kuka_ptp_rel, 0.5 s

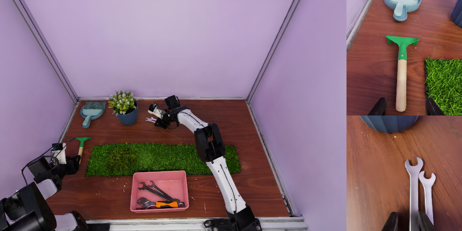R joints 24 153 130 -32 -27 -32, 546 26 18, 27 61 -74, 91 -41 -1, 23. L joints 36 77 20 17 31 16, 302 417 70, 84 -3 -55, 4 -99 10, 46. Camera -108 -41 859, 64 -3 -76, -3 -100 1

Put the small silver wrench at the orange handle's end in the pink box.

R: PTP_REL {A1 0.09, A2 -0.06, A3 0.09, A4 -0.12, A5 0.05, A6 0.08}
R: GRIP(22.5)
L: PTP_REL {A1 0.15, A2 -0.01, A3 0.07, A4 -0.09, A5 0.11, A6 0.11}
L: GRIP(46.1)
